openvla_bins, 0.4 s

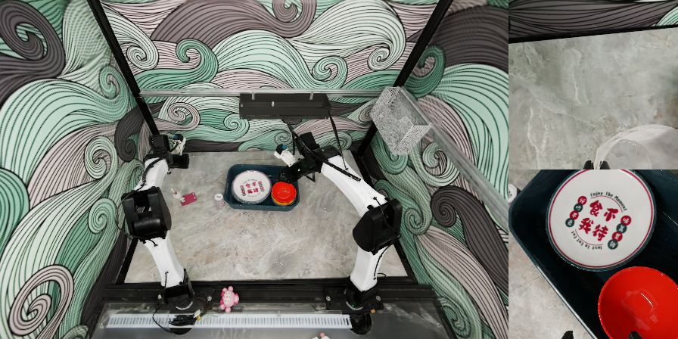R 117 31 848, -49 33 81, 70 -40 59, 35. L -319 -43 974, 20 -6 98, 98 7 -19, 7. Camera 884, 0 -65 -76

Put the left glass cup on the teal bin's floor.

103 139 98 136 133 134 96 159 145 106 128 130 133 0
